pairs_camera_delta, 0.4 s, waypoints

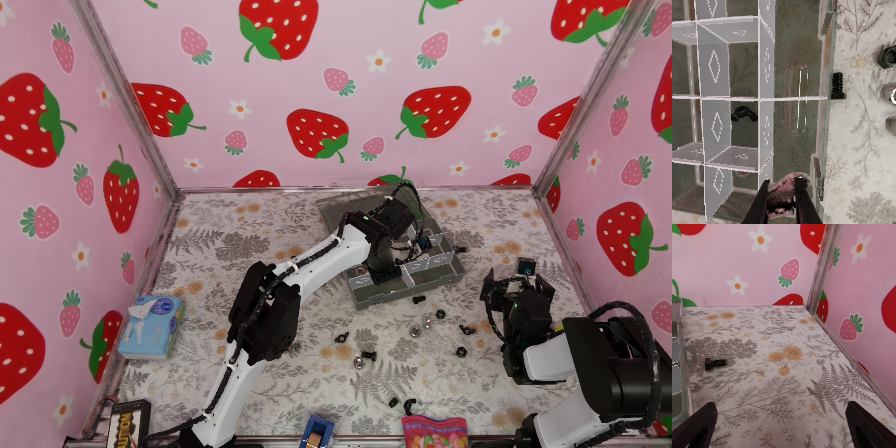R 413 122 907, 29 -58 76, 95 12 -28, 96. L 120 115 936, 25 41 88, 30 83 -47, 20. Camera 900, -2 -64 -77

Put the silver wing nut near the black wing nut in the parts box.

R: position x=+0 y=+0 z=+0 | L: position x=+28 y=+16 z=+51 rotation rx=+2.1 ry=+0.3 rz=-1.6 grip=-20
